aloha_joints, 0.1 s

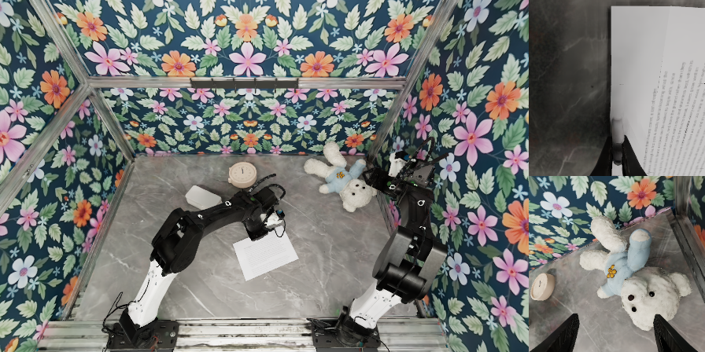R joints -29 100 80 -25 -36 6, 454 -448 208, 77 23 -59, -11 -87 -48, 71. L joints -46 133 104 -54 3 21, 326 -36 20, 4 -12 -99, -92 -40 1, 8. Camera -99 -50 935, 61 -1 -79, -1 -100 1
[-0.794, 2.315, 1.811, -0.943, 0.054, 0.369, 0.09, -0.507, 1.749, 1.392, -0.436, -0.627, 0.098, 0.77]

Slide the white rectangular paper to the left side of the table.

[-0.793, 2.300, 1.852, -1.000, 0.053, 0.365, 0.00, -0.507, 1.749, 1.392, -0.436, -0.627, 0.098, 0.78]
